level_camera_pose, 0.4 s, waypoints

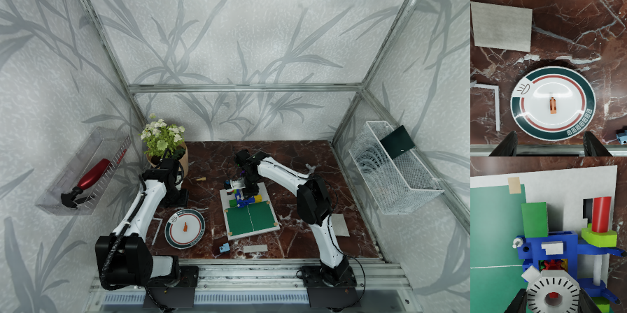R 45 815 458, -17 98 -2, -14 0 99, 44. L -243 749 370, 1 99 13, 100 -1 0, 59. Camera 902, 0 77 64, 100 1 0
R511704365483598498486500599044 L439687342501599513600499500059

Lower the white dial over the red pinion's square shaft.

R511710365483599498486499599000 L439687342501599513600499500060
